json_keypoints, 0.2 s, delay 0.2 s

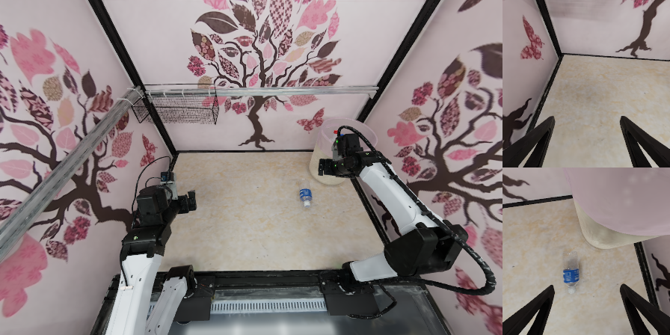R 389 -299 237, 53 -10 -84, -17 -99 2, 88. L 269 325 260, 84 7 -54, 8 -100 -1, 89. Camera -55 59 799, 64 -1 -77, -2 -100 0
{"right": {"points": [325.6, -286.3, 337.8, 397.8, -245.5, 235.7, 379.7, -351.7, 237.4]}, "left": {"points": [168.6, 316.3, 324.8, 273.4, 270.4, 259.5, 264.8, 378.8, 260.0]}}

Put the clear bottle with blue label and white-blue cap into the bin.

{"right": {"points": [364.7, -248.6, 249.0, 398.6, -196.4, 132.8, 388.1, -305.2, 132.2]}, "left": {"points": [168.6, 316.1, 324.6, 273.4, 270.1, 259.2, 264.6, 379.1, 259.8]}}
